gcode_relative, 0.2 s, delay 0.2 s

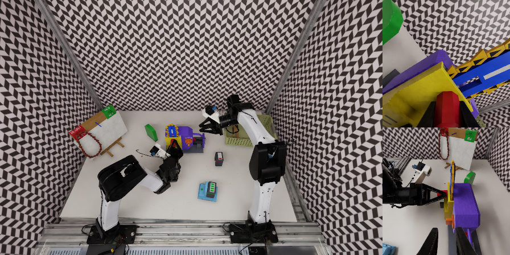R 403 -93 241, -1 91 -41, 100 1 0, 24. L 388 51 135, 100 2 -1, 2 -52 85, 26. Camera -111 -40 878, 63 0 -78, -1 -100 0

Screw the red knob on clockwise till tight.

T1 G91 G1 X0.0 Y0.0 Z0.0 A0.0 B0.0 C0.0 S23.9
T2 G91 G1 X-0.1 Y-0.3 Z0.4 A-0.2 B-0.1 C0.0 S42.5
